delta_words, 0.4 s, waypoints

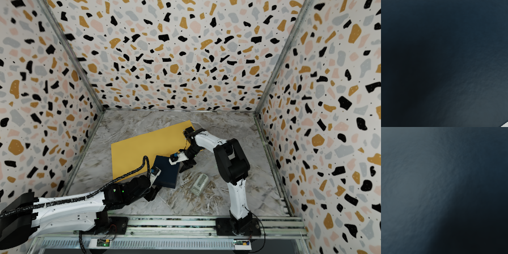R -47 818 391, -58 72 -37, -53 1 85, 50. L -157 807 298, 41 72 56, 80 0 -59, 62. Camera 879, 2 77 63, 100 -2 0

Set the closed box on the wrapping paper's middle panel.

R left 22 up 59 away 15 tipnear 1 cw 9 tipleft 5 close 1 L left 3 up 69 away 58 tipaway 4 cw 12 tipright 5 close 1
